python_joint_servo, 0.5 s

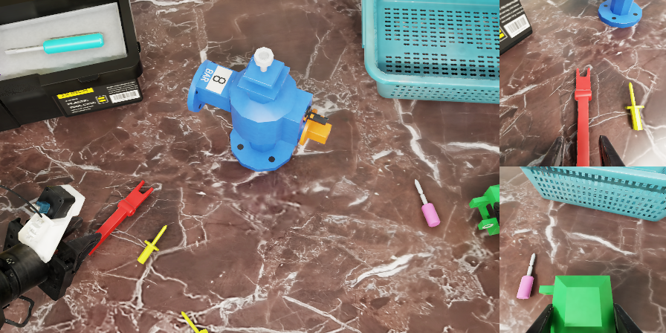R joints -25 61 21 -4 -28 -24, 285 -350 90, 77 16 -62, 20 -98 0, 50. L joints 6 65 14 5 34 32, 266 237 59, 63 -50 -60, -63 -78 -1, 33. Camera 7 -2 857, 41 1 -91, 0 -100 -1
right.servo_j([-0.442, 1.056, 0.369, -0.074, -0.492, -0.426])
right.gripper.move(0.050)
left.servo_j([0.113, 1.131, 0.246, 0.083, 0.602, 0.555])
left.gripper.move(0.033)

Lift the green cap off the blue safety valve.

right.servo_j([-0.521, 1.111, 0.285, 0.102, -0.515, -0.456])
right.gripper.move(0.007)
left.gripper.move(0.034)
